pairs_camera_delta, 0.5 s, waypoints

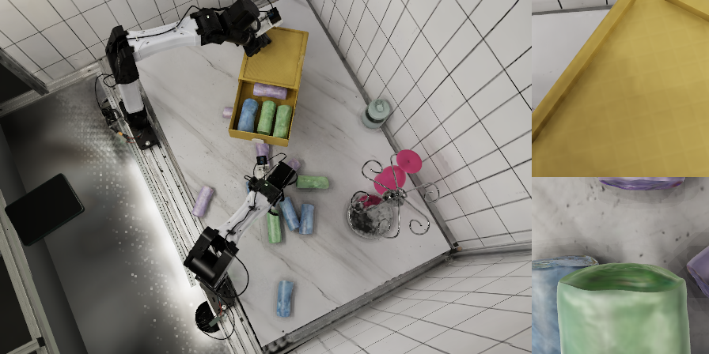R -2 49 1351, -6 -1 100, 99 -15 5, 30. L 4 -422 1286, 64 -9 77, 38 90 -21, 0. Camera 1391, 0 -23 -97

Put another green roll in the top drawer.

R: position x=-1 y=-4 z=-9 rotation rx=+0.0 ry=+0.7 rz=+0.1 grip=-17 | L: position x=-4 y=+3 z=+8 rotation rx=-0.5 ry=-1.9 rz=+0.4
